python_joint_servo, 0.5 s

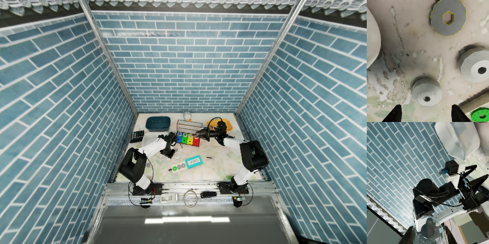R joints 13 100 51 34 -76 108, 335 -57 201, 1 100 -6, -54 -5 -84, 30. L joints -30 93 58 -55 0 -3, 231 171 51, 1 0 -100, -46 -89 0, 53. Camera -107 61 891, 63 -1 -77, -1 -100 1
right.servo_j([0.231, 1.751, 0.889, 0.599, -1.325, 1.884])
right.gripper.move(0.030)
left.servo_j([-0.523, 1.620, 1.011, -0.958, 0.003, -0.045])
left.gripper.move(0.053)

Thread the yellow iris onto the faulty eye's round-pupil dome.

right.gripper.move(0.020)
left.servo_j([-0.566, 1.808, 1.394, -1.160, 0.006, -0.178])
left.gripper.move(0.046)
